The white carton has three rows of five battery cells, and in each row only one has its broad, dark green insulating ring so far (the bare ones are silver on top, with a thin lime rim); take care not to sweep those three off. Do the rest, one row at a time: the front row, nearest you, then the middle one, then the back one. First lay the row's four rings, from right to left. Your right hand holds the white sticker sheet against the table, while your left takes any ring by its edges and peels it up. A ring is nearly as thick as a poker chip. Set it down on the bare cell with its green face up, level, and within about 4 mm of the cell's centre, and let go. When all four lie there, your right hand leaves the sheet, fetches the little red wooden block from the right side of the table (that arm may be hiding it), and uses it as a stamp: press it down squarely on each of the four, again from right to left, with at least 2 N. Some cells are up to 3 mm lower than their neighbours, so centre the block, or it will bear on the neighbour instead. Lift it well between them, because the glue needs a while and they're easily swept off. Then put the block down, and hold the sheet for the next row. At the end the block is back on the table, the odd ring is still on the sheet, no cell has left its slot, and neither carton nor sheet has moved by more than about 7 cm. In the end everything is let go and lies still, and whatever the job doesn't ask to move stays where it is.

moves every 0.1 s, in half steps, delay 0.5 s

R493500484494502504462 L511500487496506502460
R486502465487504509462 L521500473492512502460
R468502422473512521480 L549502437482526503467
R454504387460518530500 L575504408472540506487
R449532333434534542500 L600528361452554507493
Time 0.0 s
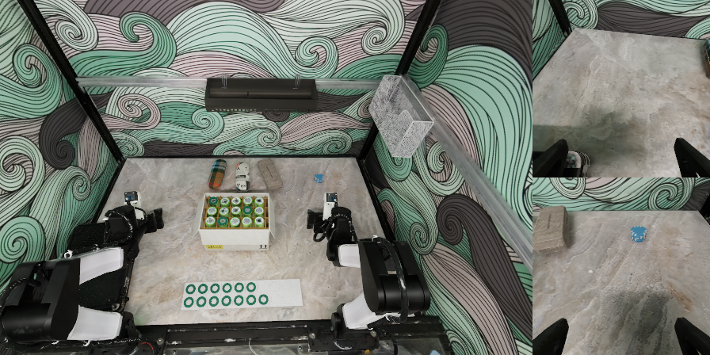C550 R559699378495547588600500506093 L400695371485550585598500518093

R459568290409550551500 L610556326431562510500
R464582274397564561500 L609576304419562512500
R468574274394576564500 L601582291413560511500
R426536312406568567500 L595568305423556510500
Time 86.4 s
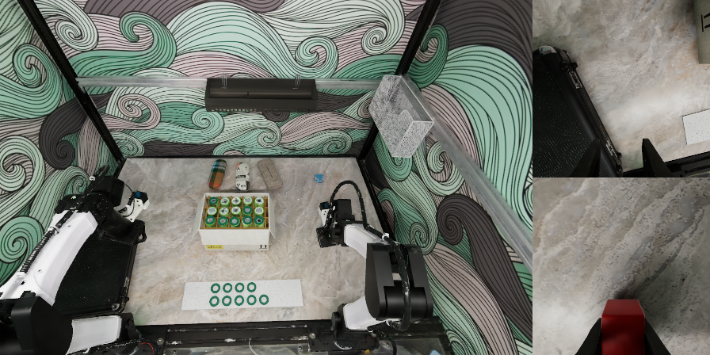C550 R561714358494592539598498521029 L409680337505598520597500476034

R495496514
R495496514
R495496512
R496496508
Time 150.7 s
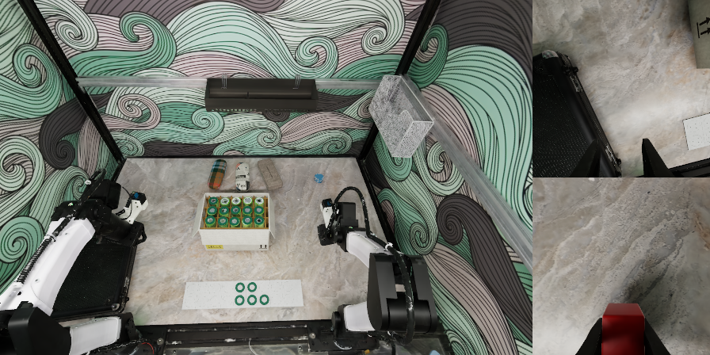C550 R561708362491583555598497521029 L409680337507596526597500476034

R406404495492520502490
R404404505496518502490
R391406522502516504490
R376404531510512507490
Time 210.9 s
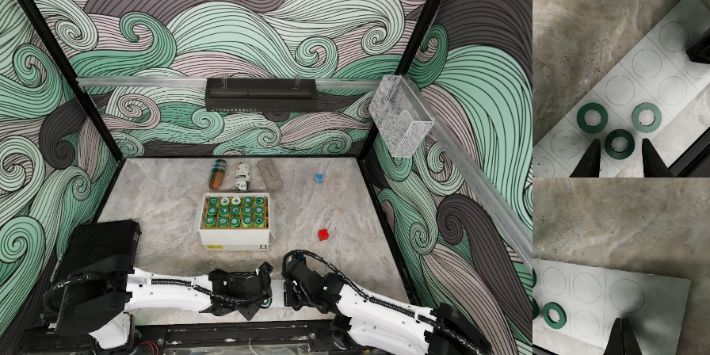C550 R525716309470592524595528511000 L497712304528592527573498432033

R557544453477498475500 L500496500
R557544453477498475500 L500496500
R557544453477498473500 L502496500
R555544453477498475500 L502496500
R557544453477498475500
R557544455477500475500
R557544453477498475500 L500506498498500502506
R555544453477498475500 L498512496498502504506
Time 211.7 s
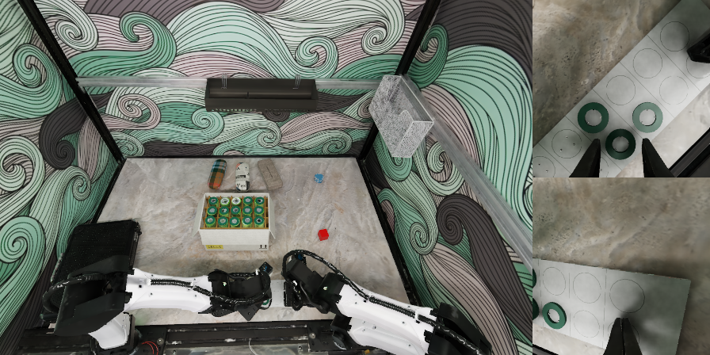C550 R525716309470592524595528511000 L497712304528592528573498432033

R555544453477498475500 L496518494498502506500
R557544453477498475500 L494524494498502508500
R557544453477498475500 L494526494498502508500
R557544453477498475500 L492528494497502510500
R555544453477498475500 L492528494498500508500
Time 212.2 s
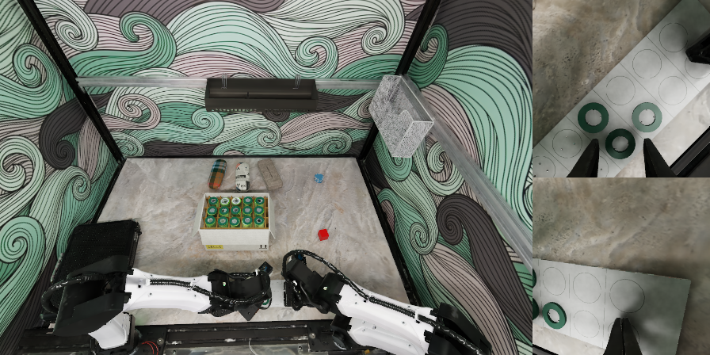C550 R525716309470592524595528511000 L497712304528592528573498432038

R555544453477498475500 L492526494498500508500
R557544453477498475500 L494524496498500508500
R557544453477498475500 L494524496498500508500
R557544453477498473500 L494524498498500508500
R557544453477498473500 L494522498498500506500
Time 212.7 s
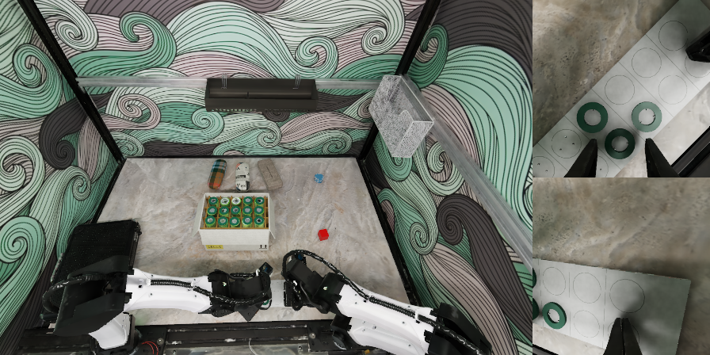C550 R525716309470592524595528511000 L497712304528592528573499431039

R557544453477498475500 L496516498
R557544455477500475500 L498508498
R557544453477500473500 L500504498
R557544453477498475500
R557544455477500473500
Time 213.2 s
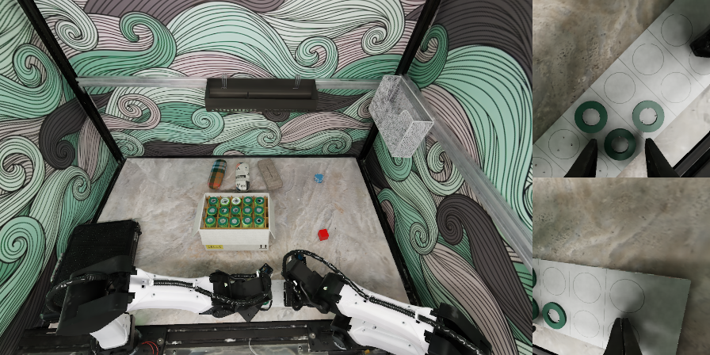C550 R525716309470592524595528511000 L496714303526592527573500431039

R557544455477500473500
R557544453477498475500
R557544455477500473500 L498500498500500500489
R557544455477500475500 L498500500500500500489
R557544455477500475500 L498500500500500500494
R557544453477500473500
R557544453477498473500
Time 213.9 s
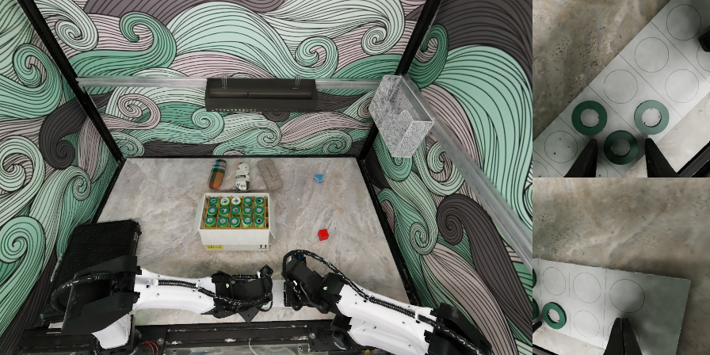C550 R525716309470592524595528511000 L496715303525593527572500431039

R557544455477500475500
R557544455477500473500 L510494495491502489500
R557544453477500475500 L521486489483504479500
R557544453477498475500 L517474491481504473500
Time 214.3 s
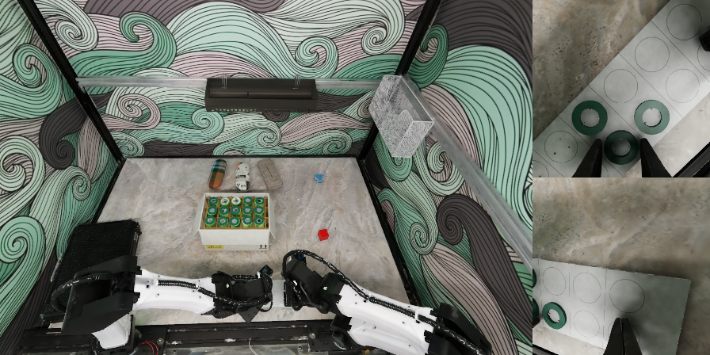C550 R525716309470592524595528511000 L496715303525593527572501431030

R557544455477498473500 L515460489480504469500
R557544453477500473500 L497448490491504477500
R557544453477500475500 L480438493501502490500
R557544455477500475500 L464426502504506506500
R557544455477498475500 L448422505501512522500
R557544453477498473500 L446394529499516526500
R557544453477498475500 L451366551499516522500
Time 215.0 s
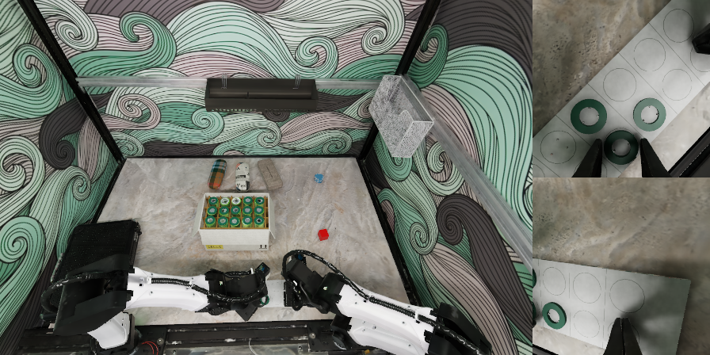C550 R525716309470592524595528511000 L496714302533592521572490432030

R557544453477498475500 L468346578501516510500
R557544455477500475500 L479342587504520504500
R555544453477498475500 L482366611506518500500
R557544453477498475500 L481392631508516500500
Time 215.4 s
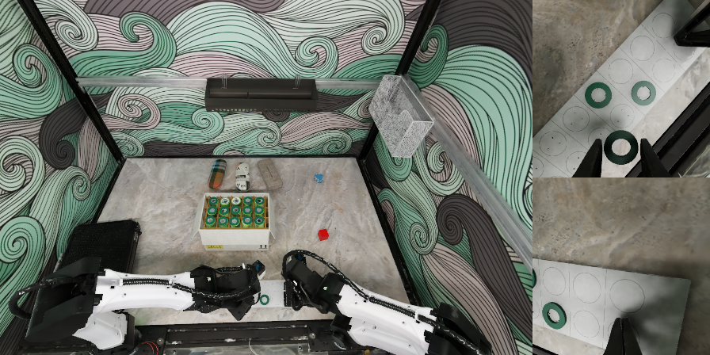C550 R525716309470592524595528511000 L492705302532593520570491429030

R557544453477498475500 L464446644504510508500
R557544453477498475500 L454480648499508514500
R557544453477498475500 L456494644499506512500
R555544453477498475500 L462492644502504506500
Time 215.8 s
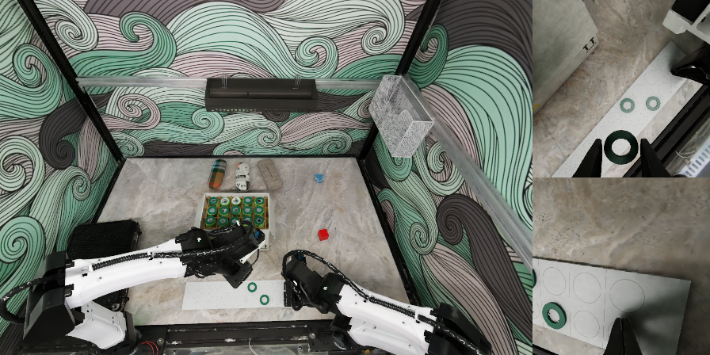C550 R525716309470592524595528511000 L491680318532592523568495427030

R555544453477498475500 L475488629504502498500
R557544453477498475500 L486486617508500494500
R557544453477500475500 L490494574504500496500
R557544453477498475500 L492504540500502498500
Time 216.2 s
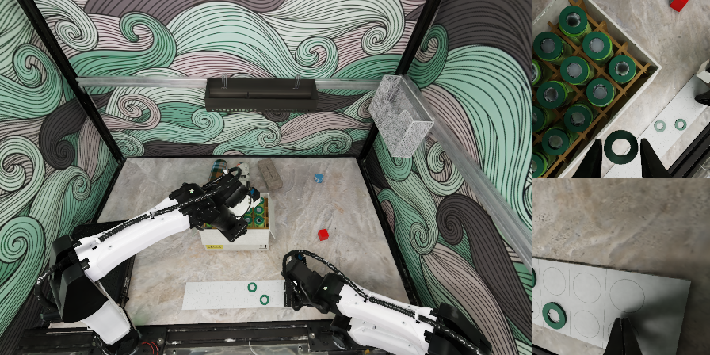C550 R525716309470592524595528511000 L486671344529592526569499428030

R557544453477498475500 L495502514
R557544453477500475500 L500494508
R557544453477498475500 L500490506
R557544453477498475500 L500490506
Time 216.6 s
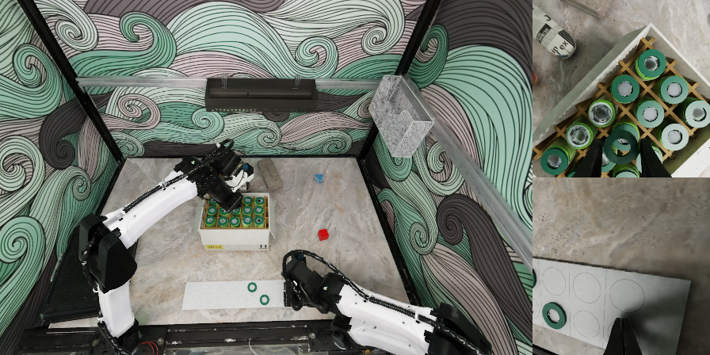C550 R525716309470592524595528511000 L481672366526592529572502430030

R557544453477498475500 L500490506
R555544453477498475500 L500490506
R555544453477498475500 L500490506
R557544453477498475500 L502492504
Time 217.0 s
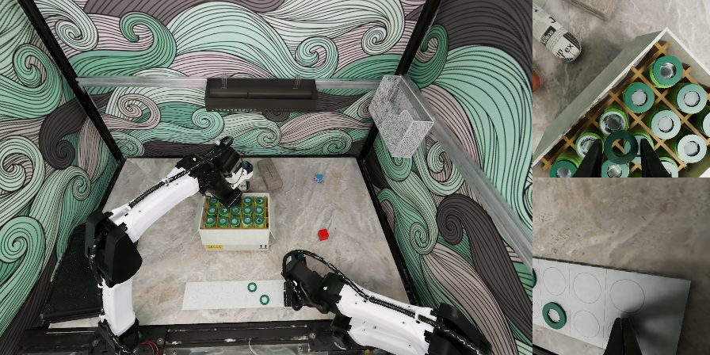C550 R525716309470592524595528511000 L480674369526592529571502430030

R557544453477500475500
R557544453477498475500
R555544453477498475500
R557544453477500473500
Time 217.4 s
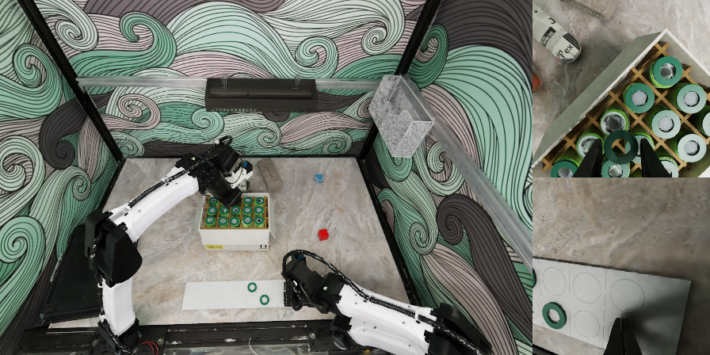C550 R525716309470592524595528511000 L480673369527592529571501430030

R557544453477498475500
R557544455477500475500
R557544455477500473500 L503510510498498500500
R557544453477498475500 L505520520
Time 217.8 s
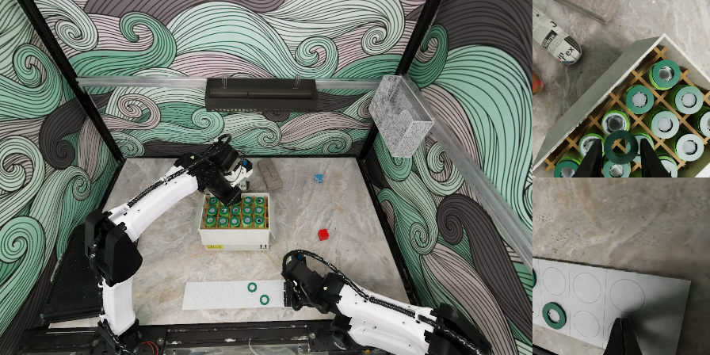C550 R525716309470592524595528511000 L480672370528592529571501429030

R557544453477500475500 L505526520496498502500
R557544453477500473500 L503528516
R557544453477498475500 L501518510498498502500
R557544455477500473500 L502508506
R557544455477500473500 L502502506
R557544453477500475500 L500500506
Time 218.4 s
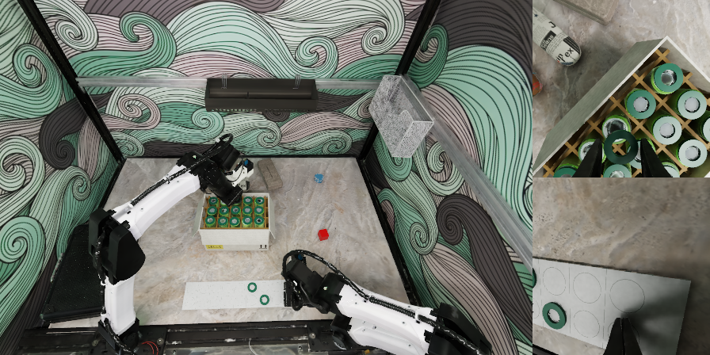C550 R525716309470592524595528511000 L481674371527592528571500430030

R557544455477498473500 L500500506
R557544455477498473500 L500500504
R557544455477500475500 L500500504
R557544455477500475500 L500500506
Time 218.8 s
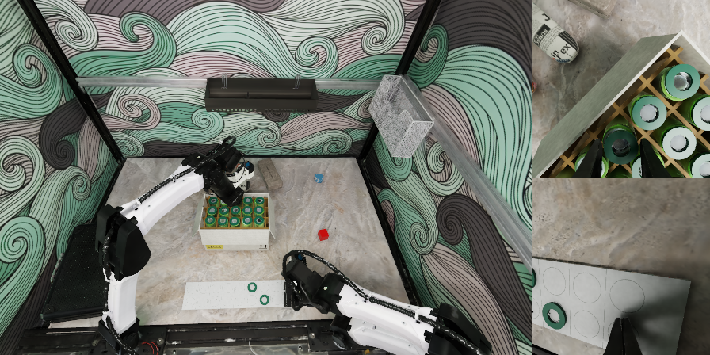C550 R525716309470592524595528511000 L481678372526593526571500430030

R557544453477500475500 L500500504
R557544453477498475500 L500500504
R557544453477498475500
R557544453477500475500
R555544453477498475500
R557544453477498475500
R557544455477500475500
R557544453477498475500 L498502498498500502504
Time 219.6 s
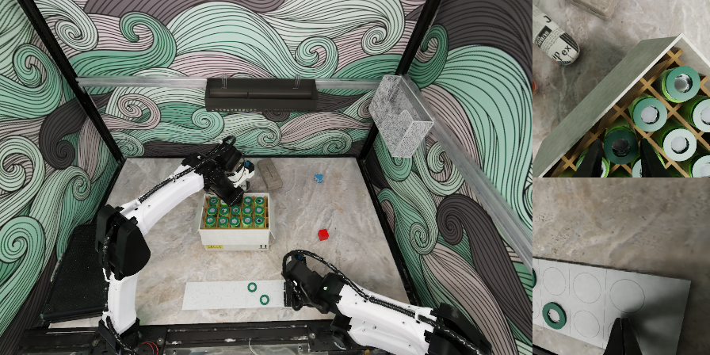C550 R525716309470592524595528511000 L481678373526593526571500430030

R555544453477498475500
R555544453477498475500
R557544453477498475500
R557544453477500475500
R557544453477498475500
R557544453477498475500
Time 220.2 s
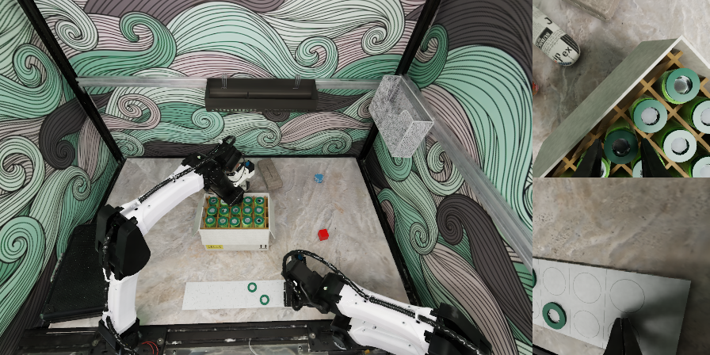C550 R525716309470592524595528511000 L481677373526593527571500430032

R557544453477500473500 L500496502
R555544453477498475500 L500496502
R557544453477500475500
R557544455477500473500
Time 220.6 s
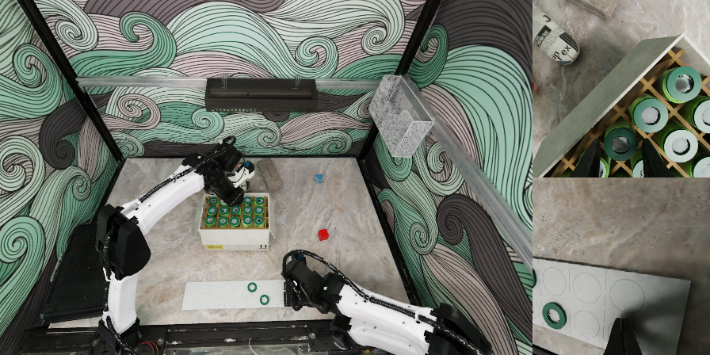C550 R525716309470592524595528511000 L481678372526593526571500430034

R557544455477500473500
R557544455477500473500
R557544455477498473500
R557544455477500473500 L500490500502500498500
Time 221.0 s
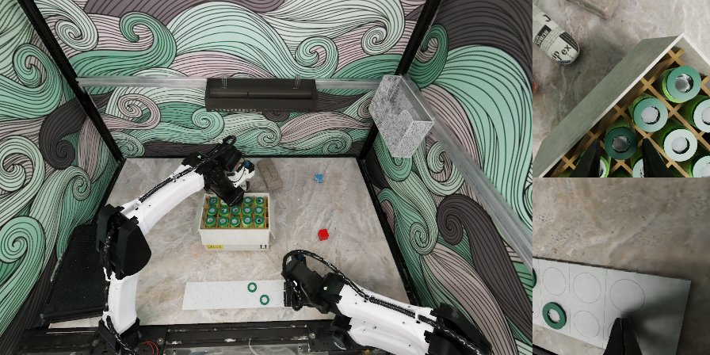C550 R525716309470592524595528511000 L481678373526593526571500430034

R557544455477500475500 L500480500504500496500
R557544455477500475500 L502462502508500494500
R557544455477500473500 L502444502512500493500
R557544453477498475500 L507430478513496491500
R557544453477498475500 L512424455510492493500
R557544455477500473500 L525430403508486492500
R557544453477498475500 L536444362506482492500
R557544453477500475500 L557462341507484484500
R557544455477500473500 L574464356513482475500
R557544453477498475500 L579494376516486471500
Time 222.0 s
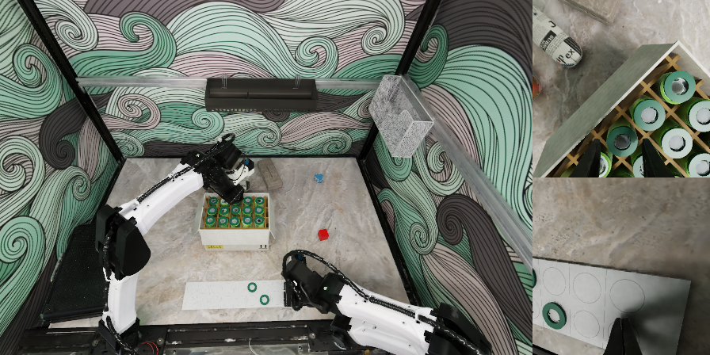C550 R525716309470592524595528511000 L481675373527592528572500431034

R557544455477500475500 L582524386516492469500
R557544453477500473500 L565574403509494474500
R557544453477498475500 L550604419507492478500
R557544455477500473500 L534620432503494486500
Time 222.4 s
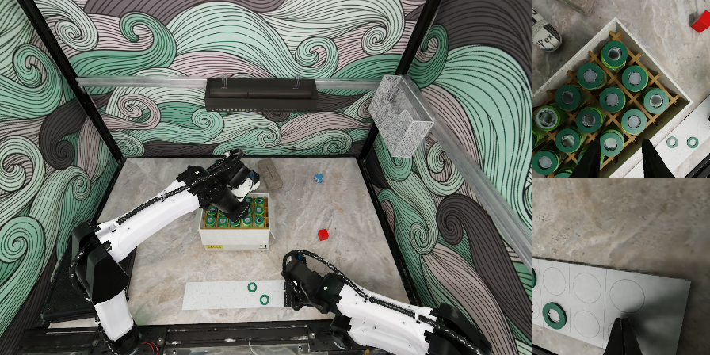C550 R525716309470592524595528511000 L488669351528591530574500433034

R557544455477500473500 L523622437503496490500
R557544453477498475500 L515608449502498494500
R557544455477500473500 L506606454500502500500
R557544455477500473500 L498584470500500504500
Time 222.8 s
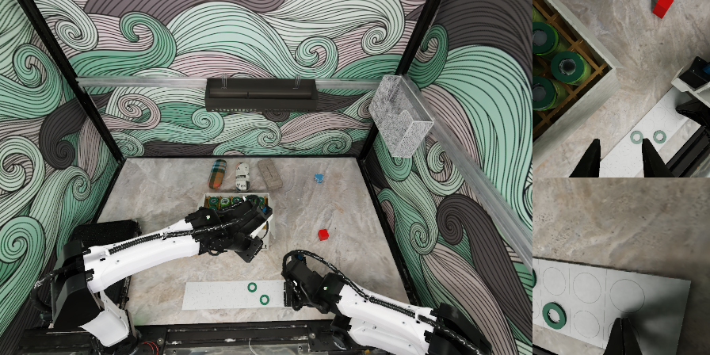C550 R525716309470592524595528511000 L498679328533589531573497432034

R557544455477500475500 L491560481500498504500
R557544455477498473500 L496528492
R557544453477498473500 L498512496
R557544453477498475500 L500504496
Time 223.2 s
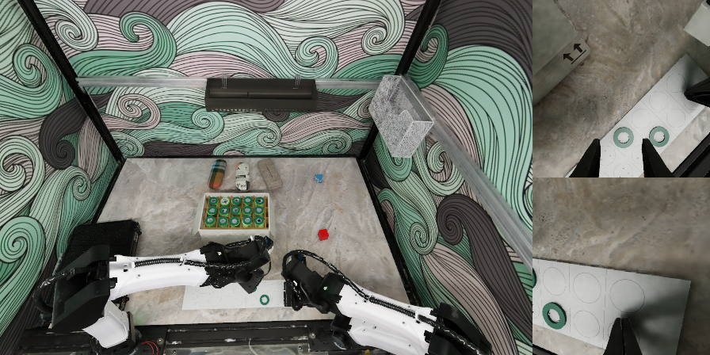C550 R525716309470592524595528511000 L498702317531591528573497431034

R557544455477500475500 L498504496
R557544455477500475500 L496506496
R557544453477498475500 L496506494
R557544453477498475500 L496506496
